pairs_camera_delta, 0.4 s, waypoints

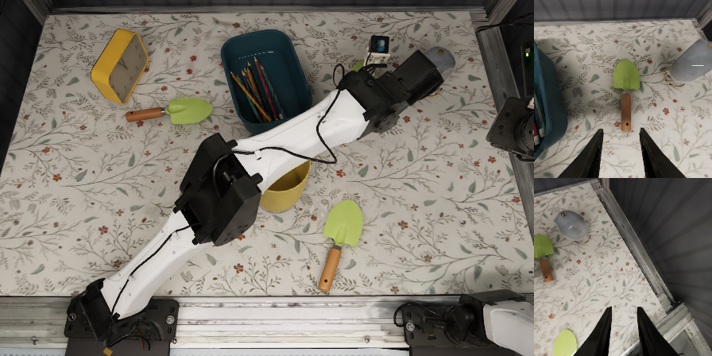R 389 -66 553, 40 -8 91, 85 41 -33, 33. L 196 -158 734, 13 -32 94, 99 10 -10, 48. Camera 726, -1 -37 -93

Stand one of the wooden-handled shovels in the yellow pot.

R: position x=+0 y=+0 z=+0 rotation rx=-0.3 ry=-0.2 rz=-0.3 grip=+1 | L: position x=+9 y=+14 z=+23 rotation rx=+0.6 ry=-2.2 rz=+2.1 grip=+1
